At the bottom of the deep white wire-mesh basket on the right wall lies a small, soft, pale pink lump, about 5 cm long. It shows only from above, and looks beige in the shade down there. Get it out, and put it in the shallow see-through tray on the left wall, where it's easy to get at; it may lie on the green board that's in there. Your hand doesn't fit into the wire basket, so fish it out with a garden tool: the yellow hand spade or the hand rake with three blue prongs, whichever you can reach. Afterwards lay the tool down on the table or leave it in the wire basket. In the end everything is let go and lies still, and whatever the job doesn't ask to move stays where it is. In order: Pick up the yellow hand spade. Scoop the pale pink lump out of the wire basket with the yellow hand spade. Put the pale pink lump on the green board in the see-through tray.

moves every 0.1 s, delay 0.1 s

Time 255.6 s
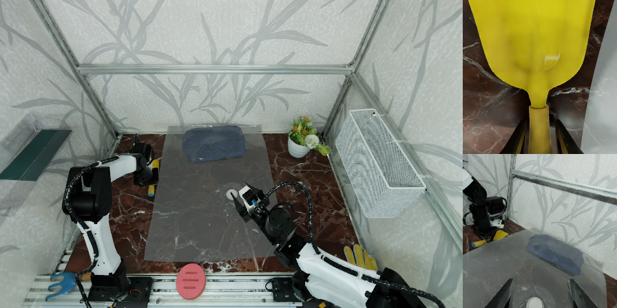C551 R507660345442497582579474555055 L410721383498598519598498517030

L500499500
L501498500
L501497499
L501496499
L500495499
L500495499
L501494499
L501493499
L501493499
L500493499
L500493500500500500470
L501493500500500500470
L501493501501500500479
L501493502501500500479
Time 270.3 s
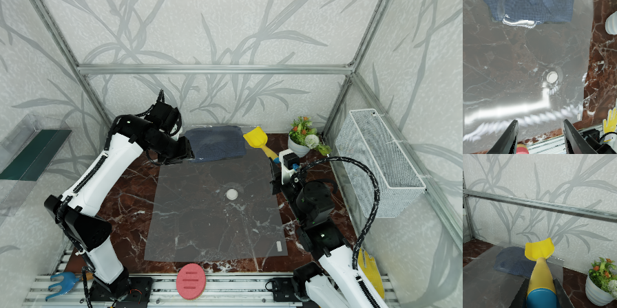C551 R535627353468494595594489531024 L463653366535590527593463502046

R523475488496501504490 L491493502507514506500
R529470488496503505490 L489492503508515507500
R519475488497501504490 L491494503507512505500
R517475487497500504490 L491495503507512506500
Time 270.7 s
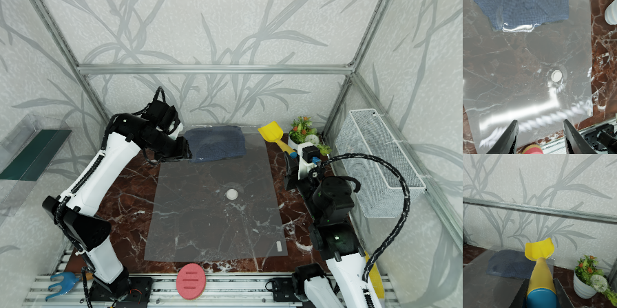C551 R546619351475495597597492525024 L461651366534590528594468489046

R520476486496500504490 L492494503507513506500
R527471486496502505490 L491493503508514507500
R518476488497500504490 L492493503507511506500
R513479488496498505490 L492494504507512506500
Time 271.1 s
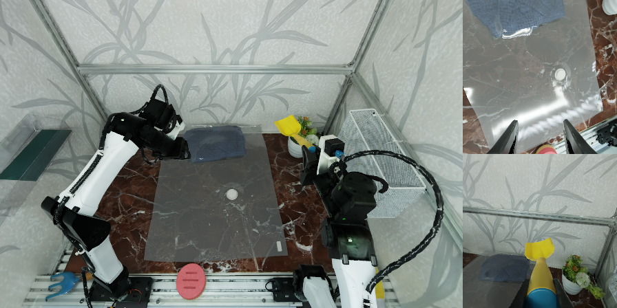C551 R556610349483495598598496517024 L460651366533590528593473476046

R515481489495498505490 L492494504507513507500
R523475488495500506490 L491494505508514508500
R514479489497499504490 L492496504507511506500
R511482487497497505490 L492498504506512507500
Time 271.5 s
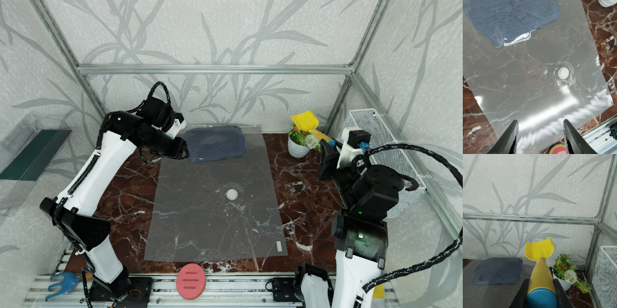C551 R566603347489497599599499511024 L459649367533590530591479464046

R514484487496498506490 L492497505507513507500
R526480486495501506490 L491496505508514508500
R528483487496502506490 L491495506509515508500
R526490487495500507490 L491494506509516508500
